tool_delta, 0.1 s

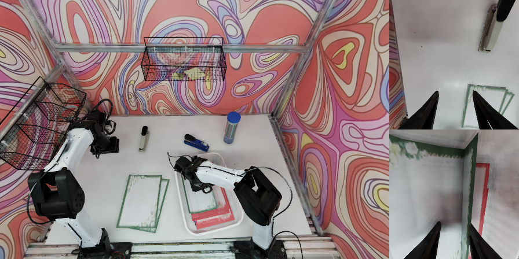R 53 844 369, 24 93 28, 92 -31 23, 48. L -386 740 480, -3 97 24, 99 1 10, 60. Camera 883, 0 77 64, 100 0 0

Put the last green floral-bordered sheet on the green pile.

R487504510527495503490 L500500500500500500499
